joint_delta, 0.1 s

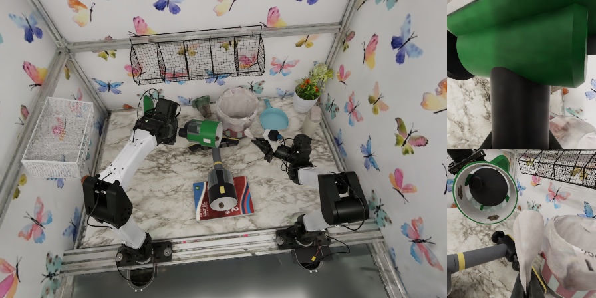R joints 3 82 27 50 -53 -13, 337 -157 202, 58 82 -4, 81 -56 15, 6. L joints -24 96 90 -49 -16 -96, 411 175 221, 61 3 -79, 78 -23 59, 36. Camera -187 3 970, 54 -4 -84, -10 -100 -2

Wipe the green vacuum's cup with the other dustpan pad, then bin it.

R482603549683453355494 L494420357710471485464
